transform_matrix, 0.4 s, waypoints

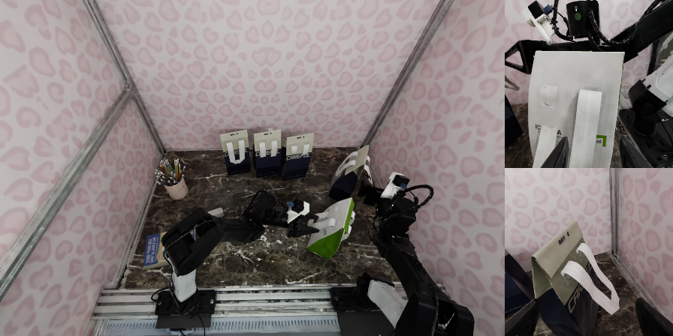R 339 -394 237, 98 -19 -8, -20 -97 -14, 89. L 195 -141 207, -18 -98 -2, -98 18 3, 47. Camera -103 70 877, 63 0 -77, -2 -100 -1
right matrix: 0.054 -0.199 0.978 0.339 -0.150 -0.970 -0.190 -0.394 0.987 -0.136 -0.082 0.237; gripper: 0.089
left matrix: 0.025 -0.984 -0.176 0.195 -0.025 0.176 -0.984 -0.141 0.999 0.029 -0.020 0.207; gripper: 0.047

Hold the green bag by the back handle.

right matrix: 0.053 -0.199 0.979 0.339 -0.150 -0.970 -0.189 -0.394 0.987 -0.136 -0.082 0.237
left matrix: 0.018 -0.983 -0.185 0.194 -0.018 0.185 -0.983 -0.173 1.000 0.021 -0.014 0.208; gripper: 0.046
